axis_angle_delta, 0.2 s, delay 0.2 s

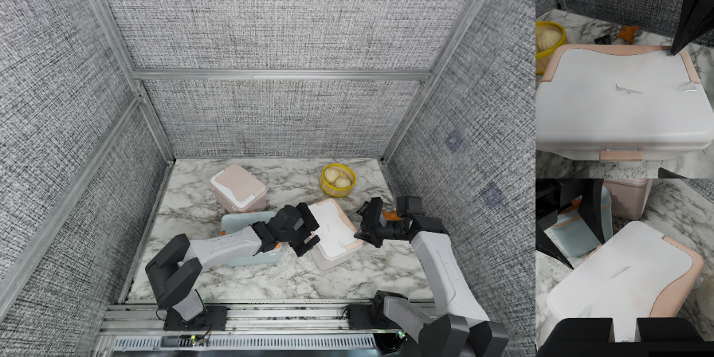R 217 -246 168, 37 66 -65, 88 -47 2, 0. L 228 -71 126, 30 -76 -58, -93 -37 1, 74. Camera -121 66 900, 63 -1 -77, -1 -100 0

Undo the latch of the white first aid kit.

right position: -0.4 -0.6 -1.4; rotation: -0.60 0.76 -0.24 4.1
left position: 0.0 0.7 3.8; rotation: -0.84 -0.55 0.00 3.6; gripper: 7.4
